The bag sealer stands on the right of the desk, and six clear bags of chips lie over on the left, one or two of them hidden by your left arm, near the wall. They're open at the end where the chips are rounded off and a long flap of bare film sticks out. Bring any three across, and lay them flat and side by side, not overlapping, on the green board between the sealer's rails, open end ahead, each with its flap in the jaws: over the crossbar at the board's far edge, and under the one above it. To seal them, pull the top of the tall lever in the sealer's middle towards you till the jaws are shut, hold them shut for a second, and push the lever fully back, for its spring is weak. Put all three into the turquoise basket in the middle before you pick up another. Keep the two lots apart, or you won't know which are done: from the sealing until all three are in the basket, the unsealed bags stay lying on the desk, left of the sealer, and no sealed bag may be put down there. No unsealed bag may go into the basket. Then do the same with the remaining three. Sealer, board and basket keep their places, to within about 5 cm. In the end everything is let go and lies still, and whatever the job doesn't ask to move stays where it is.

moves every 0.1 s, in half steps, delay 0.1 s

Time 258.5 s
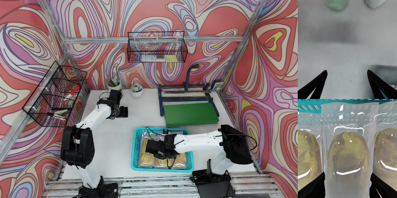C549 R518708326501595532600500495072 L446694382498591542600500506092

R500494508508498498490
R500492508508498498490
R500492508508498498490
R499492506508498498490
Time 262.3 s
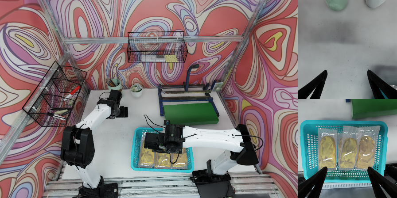C549 R517679323502594535600499496092 L446694382498591542600500506092

hold
hold
hold
hold
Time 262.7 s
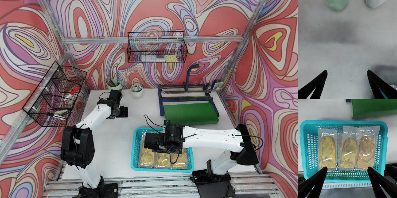C549 R517679323502594535600499496092 L446694382498591542600500506092

hold
hold
hold
hold
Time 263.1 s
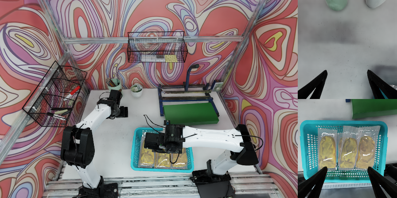C549 R517679323502594535600499496092 L446694382498591542600500506092

done
